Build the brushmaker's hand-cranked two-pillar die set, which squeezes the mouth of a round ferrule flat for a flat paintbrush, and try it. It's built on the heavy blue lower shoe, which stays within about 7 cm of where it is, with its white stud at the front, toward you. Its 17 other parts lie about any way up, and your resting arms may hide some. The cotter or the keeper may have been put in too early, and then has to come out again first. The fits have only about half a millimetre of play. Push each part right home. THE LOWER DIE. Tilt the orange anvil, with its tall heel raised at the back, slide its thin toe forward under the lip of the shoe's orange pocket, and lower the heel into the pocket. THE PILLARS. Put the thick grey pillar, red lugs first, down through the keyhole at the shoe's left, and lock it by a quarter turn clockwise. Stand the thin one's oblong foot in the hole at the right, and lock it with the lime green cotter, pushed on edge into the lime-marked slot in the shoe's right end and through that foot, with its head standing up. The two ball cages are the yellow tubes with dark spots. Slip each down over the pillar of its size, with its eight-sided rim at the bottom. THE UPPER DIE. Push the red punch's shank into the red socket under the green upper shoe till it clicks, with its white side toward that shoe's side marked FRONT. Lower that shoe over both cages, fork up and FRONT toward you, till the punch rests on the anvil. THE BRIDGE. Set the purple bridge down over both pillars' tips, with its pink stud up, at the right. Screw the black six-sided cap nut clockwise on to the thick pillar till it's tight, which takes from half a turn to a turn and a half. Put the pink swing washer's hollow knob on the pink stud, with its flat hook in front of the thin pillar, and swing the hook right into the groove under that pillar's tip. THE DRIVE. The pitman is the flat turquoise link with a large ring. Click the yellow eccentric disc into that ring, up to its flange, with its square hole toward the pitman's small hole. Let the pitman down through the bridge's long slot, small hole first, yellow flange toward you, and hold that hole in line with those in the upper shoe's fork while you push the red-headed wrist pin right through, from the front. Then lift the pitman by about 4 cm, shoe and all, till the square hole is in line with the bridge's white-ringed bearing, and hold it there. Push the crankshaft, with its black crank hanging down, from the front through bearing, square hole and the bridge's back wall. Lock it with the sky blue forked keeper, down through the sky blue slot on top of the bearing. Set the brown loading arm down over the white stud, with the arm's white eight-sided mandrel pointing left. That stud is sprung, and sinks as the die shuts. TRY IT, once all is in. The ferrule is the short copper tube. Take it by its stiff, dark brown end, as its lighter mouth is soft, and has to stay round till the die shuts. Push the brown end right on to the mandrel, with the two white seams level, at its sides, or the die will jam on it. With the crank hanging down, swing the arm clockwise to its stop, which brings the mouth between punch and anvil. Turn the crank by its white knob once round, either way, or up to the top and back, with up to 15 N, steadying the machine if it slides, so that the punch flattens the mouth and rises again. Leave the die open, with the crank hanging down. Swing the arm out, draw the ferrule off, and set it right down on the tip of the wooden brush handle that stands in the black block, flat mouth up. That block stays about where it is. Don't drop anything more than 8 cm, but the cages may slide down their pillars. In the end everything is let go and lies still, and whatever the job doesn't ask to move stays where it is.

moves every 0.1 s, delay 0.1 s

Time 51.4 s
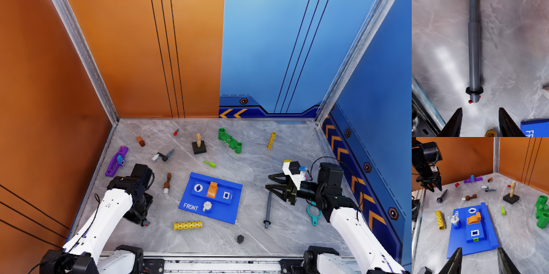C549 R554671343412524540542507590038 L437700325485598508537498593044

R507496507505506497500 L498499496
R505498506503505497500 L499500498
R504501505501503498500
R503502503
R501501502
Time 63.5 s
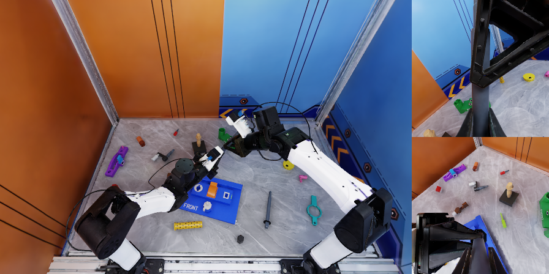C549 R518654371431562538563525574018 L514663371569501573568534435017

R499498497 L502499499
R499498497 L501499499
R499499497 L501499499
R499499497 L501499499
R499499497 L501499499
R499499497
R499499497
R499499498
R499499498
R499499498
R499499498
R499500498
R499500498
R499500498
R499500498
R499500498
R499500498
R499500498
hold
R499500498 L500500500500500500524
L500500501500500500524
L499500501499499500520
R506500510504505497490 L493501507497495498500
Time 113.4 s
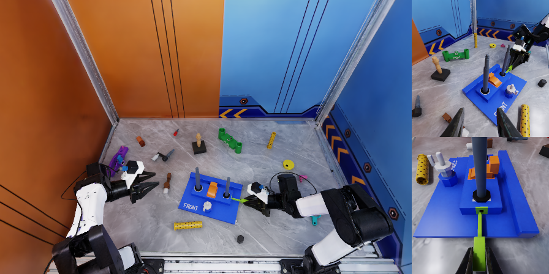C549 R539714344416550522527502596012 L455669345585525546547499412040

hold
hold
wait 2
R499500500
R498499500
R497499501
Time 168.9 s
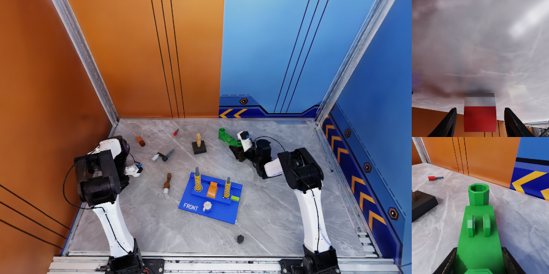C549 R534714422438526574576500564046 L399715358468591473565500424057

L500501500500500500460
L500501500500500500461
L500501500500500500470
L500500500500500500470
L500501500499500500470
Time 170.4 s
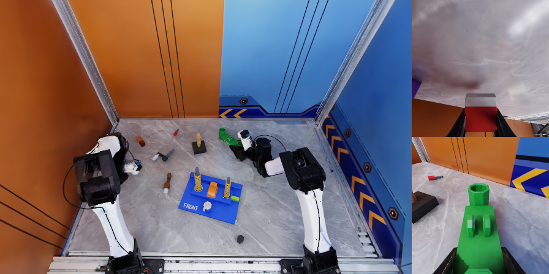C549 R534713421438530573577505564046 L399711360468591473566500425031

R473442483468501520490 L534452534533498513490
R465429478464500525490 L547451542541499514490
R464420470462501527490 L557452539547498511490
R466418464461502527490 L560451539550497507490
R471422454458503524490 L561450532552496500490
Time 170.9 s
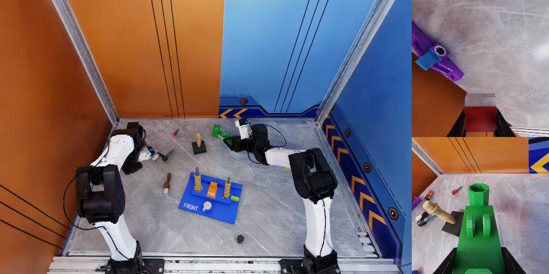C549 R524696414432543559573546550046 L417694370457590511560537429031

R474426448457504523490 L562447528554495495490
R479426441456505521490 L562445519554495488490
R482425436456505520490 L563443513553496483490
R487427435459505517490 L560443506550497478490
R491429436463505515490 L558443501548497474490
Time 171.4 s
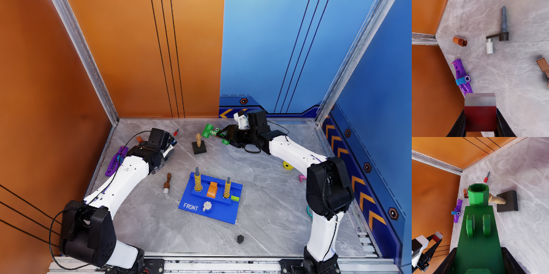C549 R513672396424551540559580511046 L444677373467573559562564455031

R495436440468504513490 L554443494545498468490
R498443444473503511490 L552443488543499464490
R500450452478502509490 L548443483540500459490
R501455458483502508490 L546443480538501455490
R501459466489501507490 L541446477534502451490
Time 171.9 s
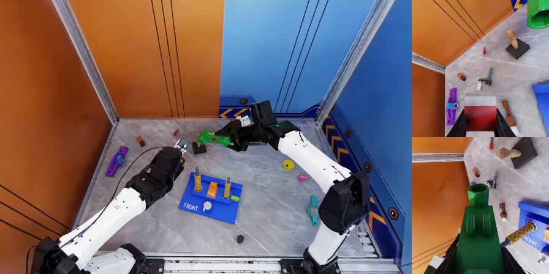C549 R511654378420554526549584475046 L467662365494547588581553477031

R501462471493500507490 L537447475530503449490
R500466480499498506490 L532448474526505446490
R499469487503497506490 L529448474524507445490
R499472491505497505490 L526450474520509443490
R499473492506497505490 L525451474518511443490
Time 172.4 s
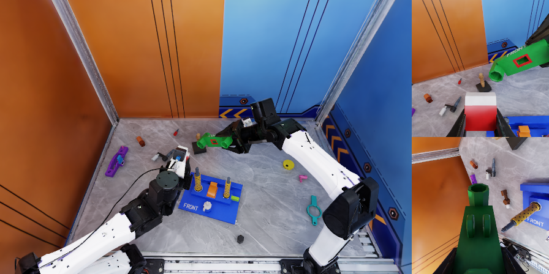C549 R511650372420555522546581464046 L482650354521517596597510477031

R499473492506497505490 L524452478515514443490
R499473493506497505490 L523453480514516443490
R499473493507497505490 L525462494512516449490
R499476493506497505490 L529471504511517455490
R499482495505498503490 L526487519508513469490
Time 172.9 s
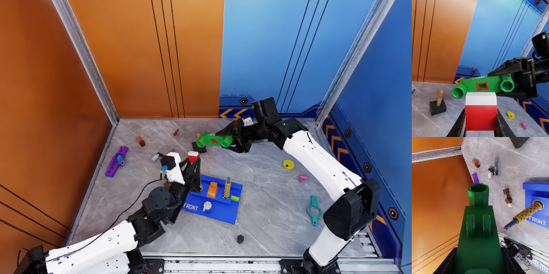C549 R511647371418553522545583466046 L492641349538489592584462461031

R499490498503498502490 L520500527506509479490
R499498502 L512498525505505486490
R499504503 L510490521506503489490
R500505503 L509481515506503490490
R500505503 L507475512507502490490
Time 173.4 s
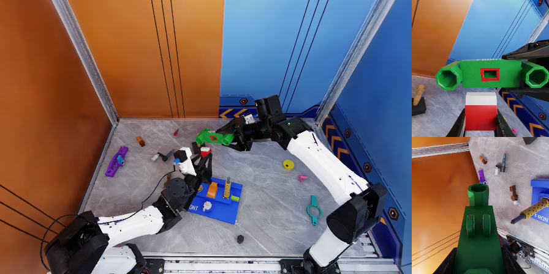C549 R511642369416550522543585469046 L501652361541489591578452459031

R500505503 L503475505507502491490
R500505503 L501478501506502492490
R500506503 L500481498506502492490
R500505503 L500481498506501493490
R500505502 L500481498505501493490
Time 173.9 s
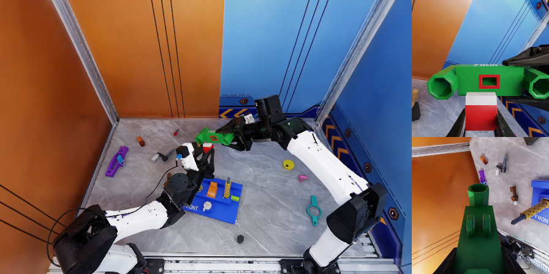C549 R511642369416550522543586471046 L502650364541487590577451458031

R500505502 L499481497505501493490
R501504501 L499483497505501494490
R501502501 L499487497504501495490
R501502500 L499491498502501497490
L500496499
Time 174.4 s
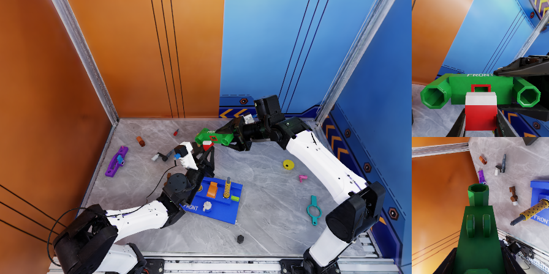C549 R511643369416550522543585470046 L502646364541481589574449455031

hold
hold
hold
hold
hold
hold
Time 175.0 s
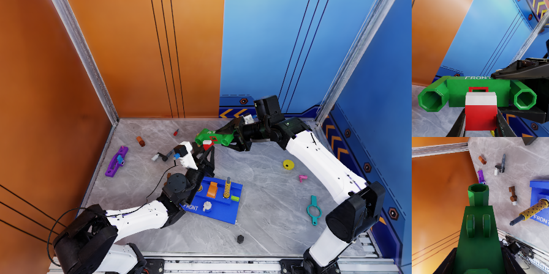C549 R511643369416550522543585470046 L502646364541480589573449455031

hold
hold
hold
hold
L501502502
L501503504
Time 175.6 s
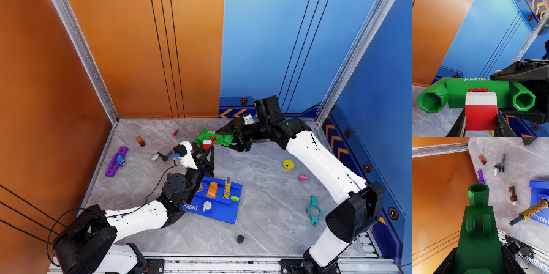C549 R511643369416550522543585470046 L502645363541480589573449455031

L502503505499500501490
L502504507
L503506507
L503508507
L504510506497500502490
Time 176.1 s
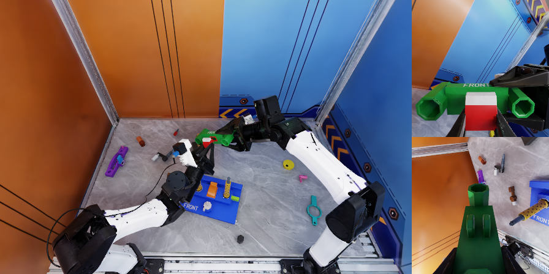C549 R511643369416550522543585470046 L502643365541479589572448454031

L504510505497500502490
L504509505
L504509505
L504510506
L504510506
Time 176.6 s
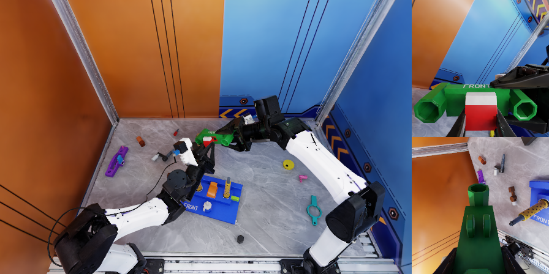C549 R511643369417550522543585470046 L502643366541480589572448455031

L504510505
L503510504
L503509503
L503509503
L503509503
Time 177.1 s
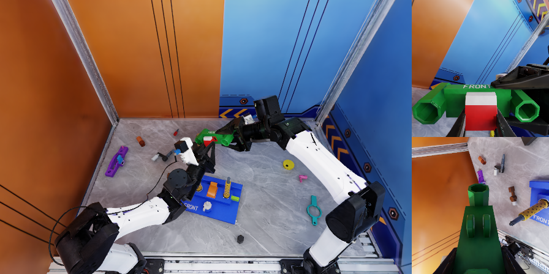C549 R511643369417550522543585470046 L503644366541480589572448455031

L502508503
L501504501
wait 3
L501501501
L502501502
L502501502
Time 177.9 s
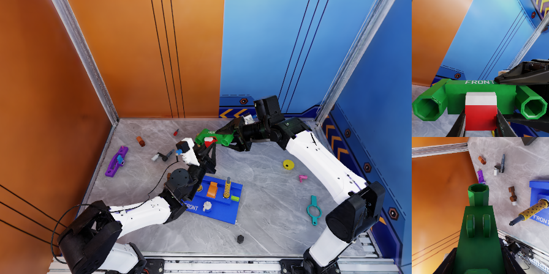C549 R511643369417550522543585470046 L503646367541482589573449456031

L501499502
L501498502
L501497502
L501498503
L501498503
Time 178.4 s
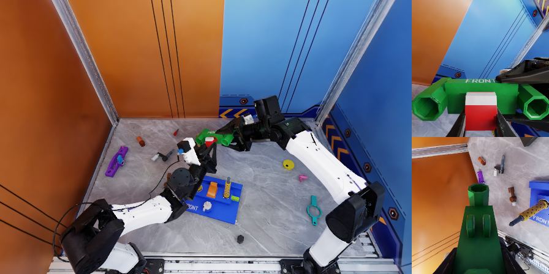C549 R511643370417551523543585470046 L504647368541483589574449456031

L502498503
L501498503
R499499498 L501498502
R498499498 L500498501
R498499498 L500498501
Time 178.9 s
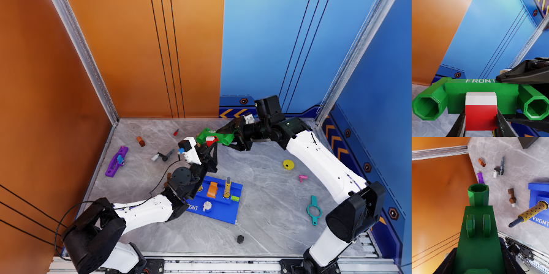C549 R511643370417551524543585469046 L505647368542483589574449456031

R498499498 L500498501
R498499497 L500498501
R498499498 L500498501
R498499497 L500498501
R498500497
R498500497
R499500497
R499500497
R499500497
R499500497
R498500497
R499500497
R499500497
R499500497
R499500497 L499499498501502500490
R499500497 L498498496502503500490
R499500497 L499499497501503500490
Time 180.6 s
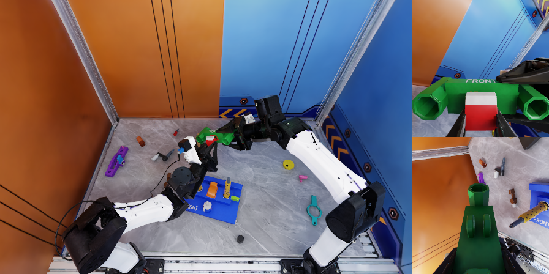C549 R511643371417550524543585470046 L505647369542482589573449455031

R499500497 L499500499
R498501497 L500501500
R498501497 L500501501
R498501497 L501501500
R498501497 L502500500
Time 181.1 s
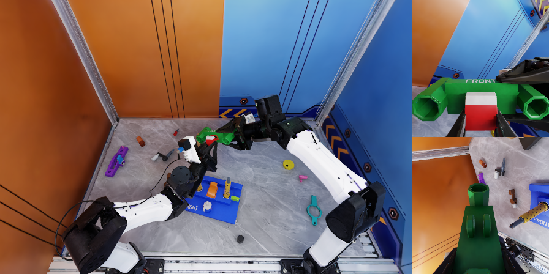C549 R512643371417550524543585470046 L505646369543482588573449454031

R498501496 L501501499
R498501496 L501503499
R498501496 L501504500
R498501496 L500505500
R498501496 L498504501
R497501496 L497504501499500501490
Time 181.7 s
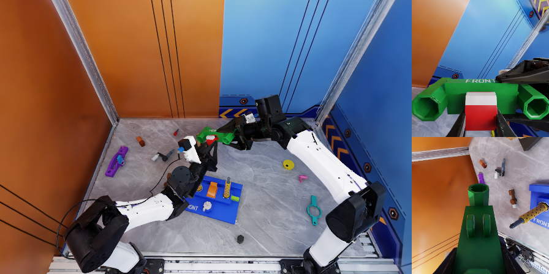C549 R512643371417550524543585470046 L505646369543481588572449453031

R497501496 L497503501
R497501496 L497502501
R497502495 L497501501
R497501495 L497499501
R497501495 L498498500
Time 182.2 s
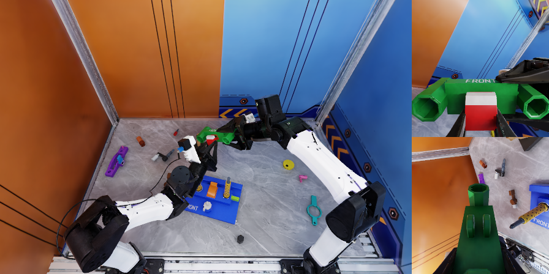C549 R512643371417550525543585470046 L505646370544480588572449453031

R497502495 L499497499
R497501495 L499498499
R497502495 L499498498
R497501495 L499500498
R497501495 L499502498
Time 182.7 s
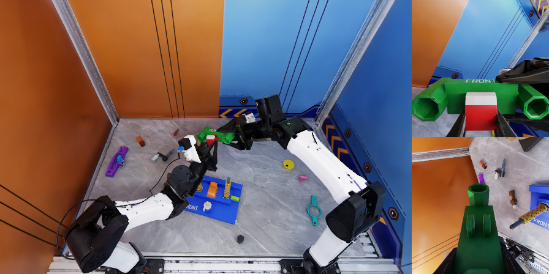C549 R512643371417550525543585470046 L505646370544481588572449453031

R497501495 L499502498
R497501495 L499502498
R497502495 L499502498
R497501495 L499502498
R497501495 L499502498
R497501495 L499502498
R497502495 L499502498
R497502495 L499502498
R497502495 L500501500
R497502495 L501501501
R497502495 L501500503
R497502495 L502500504500499500490
R497502495 L503500505
R497502495 L504500506
R496502493 L504499506
R495502492498497500490 L504499507
R494502491498497501490 L503499505
R494502490498496501490 L502499504
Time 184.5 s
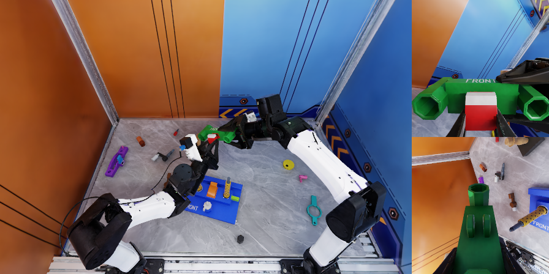C549 R513643373418551527543585470046 L506646371543481588572449453031

R493502489497496501490 L501500503
R493502489497496501490 L501500502
R493502489497496501490 L501500502
R493502489497496501490 L501500502
R493502489497496501490 L501500503
R493502489497496501490 L501500503
R493502489497496501490 L499500499
R493502489497496501490 L497501496499499500490
R493502489497496501490 L495501493
R493502489497496501490 L493501490
R493502489497496501490 L491502489
R495502490497496501490 L490502488
R497503492497498500490 L492502490
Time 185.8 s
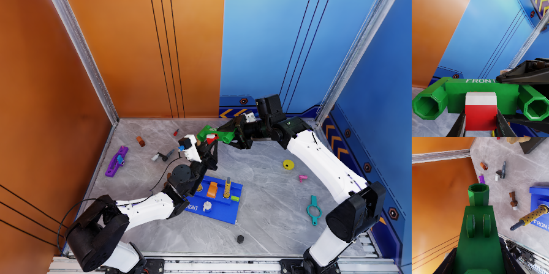C549 R512642372417550526543586471046 L505646370543481588572449454031

R498503495 L492502489
R499503497 L492501489
R500503498 L492501489
R501502500 L493500491
R505501508502503499490 L495502493
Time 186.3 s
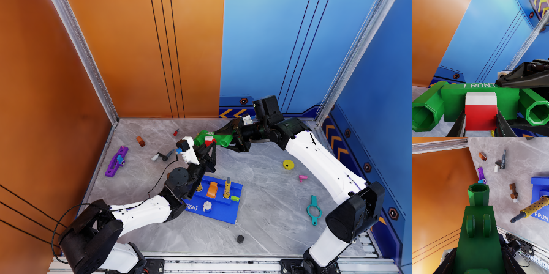C549 R509643368415550519543585469046 L503646368543481588572449454031

R508501511503504499490 L495503494
R507501511503504499490 L495503495
R507501511503504499490 L496502494
R506501510503504499490 L496502494
R505500509503504499490 L496501495
R505499510504504498490 L496500497
